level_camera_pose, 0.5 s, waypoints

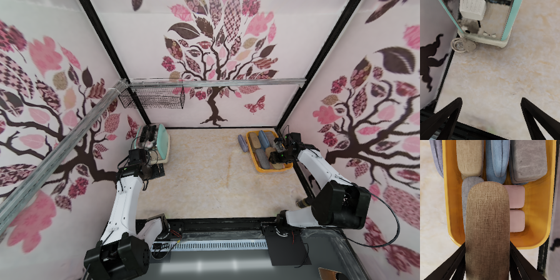R 401 668 401, -4 93 37, 100 2 5, 59. L -321 640 296, -14 90 40, 95 0 32, 94. Camera 801, 0 77 64, 100 1 0
R600667350496593537600502505059 L420660324486590540595500532094

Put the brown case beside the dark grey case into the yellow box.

R621663359495591542599500511018
